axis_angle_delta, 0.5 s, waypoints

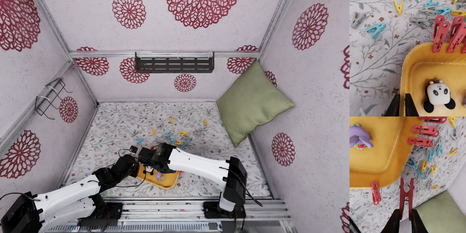R 191 -45 182, 50 -17 -85, 87 9 49, 15. L 220 152 70, 65 -23 -72, -34 -94 0, 7. Camera -127 -61 883, 64 0 -77, -1 -100 0

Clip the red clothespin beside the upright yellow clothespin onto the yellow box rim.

right position: -2.0 -1.2 0.6; rotation: -0.57 0.05 0.82 24.8; gripper: 1.0
left position: 0.0 0.0 0.0; rotation: 0.66 0.01 -0.75 0.1; gripper: 0.2
